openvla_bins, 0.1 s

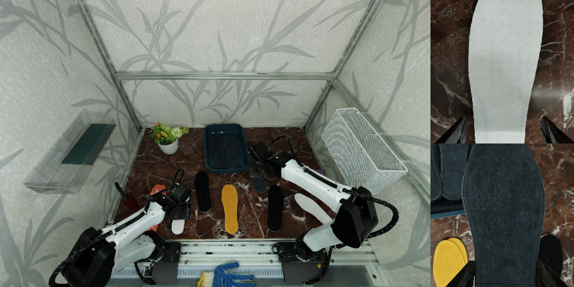R 206 130 828, 4 23 97, 100 2 -4, 61. L -169 327 825, -1 45 89, 100 -3 3, 73. Camera 878, 0 -64 -77

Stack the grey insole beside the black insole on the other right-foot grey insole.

126 123 131 128 129 128 121 129 125 127 129 128 128 199
